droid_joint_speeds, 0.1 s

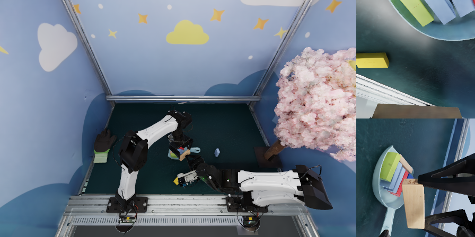R joints 76 65 34 -1 33 -69, 170 -9 156, 70 53 -48, 40 28 88, 54. L joints -41 115 101 -80 23 -81, 231 17 131, -31 -24 -92, 65 -76 -2, 74. Camera -135 56 869, 64 -1 -77, 0 -100 1

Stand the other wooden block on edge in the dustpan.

[-0.11, 0.77, 1.04, -1.24, -0.68, 0.13, 0.42, 0.28, -0.09, -0.19, 0.26, -0.58, -0.89, 0.34]
